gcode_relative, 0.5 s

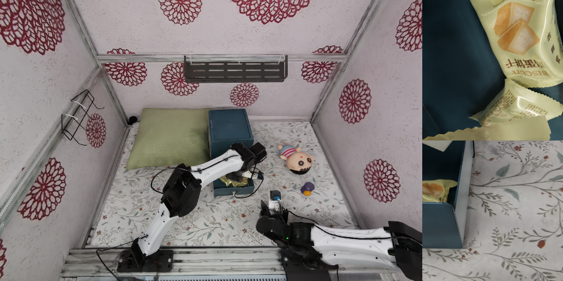R 193 -172 90, 89 5 -46, 6 -100 1, 35. L 335 -39 103, 38 12 -92, -90 27 -34, 34. Camera -128 58 885, 64 0 -77, -1 -100 -1

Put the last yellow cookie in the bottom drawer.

T1 G91 G1 X0.0 Y0.0 Z0.0 A0.0 B0.0 C0.0 S36.3
T2 G91 G1 X6.0 Y-15.6 Z-0.4 A-0.1 B-1.5 C0.7 S32.2
